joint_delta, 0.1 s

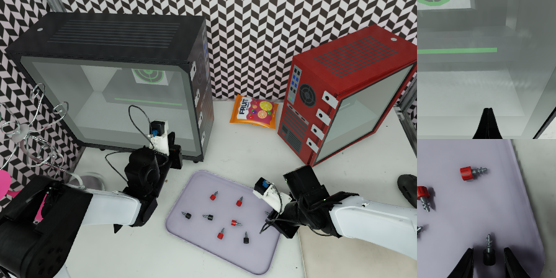R joints 26 95 42 -10 -13 -23, 293 -112 17, 28 40 -87, 80 -60 -2, 34. L joints -20 106 40 60 -11 -1, 469 170 151, 98 -16 -12, -16 -99 0, 0. Camera 2 -2 725, 62 9 -78, 5 -100 -8

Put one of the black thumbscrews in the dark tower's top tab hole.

R502501505497509504499
